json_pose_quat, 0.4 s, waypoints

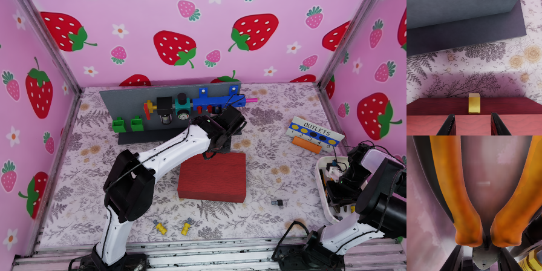R 162 -440 22, -22 2 -98, -4 -100 -1, 38. L 363 -27 119, 43 -5 -90, -13 -99 -1, 35. Camera -90 42 874, 55 -4 -84, -5 -100 1
{"right": {"position": [0.162, -0.440, 0.022], "rotation": [0.008, -0.994, 0.020, 0.110], "gripper": 0.038}, "left": {"position": [0.363, -0.027, 0.119], "rotation": [0.011, 0.973, -0.065, 0.223], "gripper": 0.035}}

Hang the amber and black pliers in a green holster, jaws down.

{"right": {"position": [0.168, -0.441, 0.020], "rotation": [0.008, -0.995, 0.019, 0.097]}, "left": {"gripper": 0.036}}
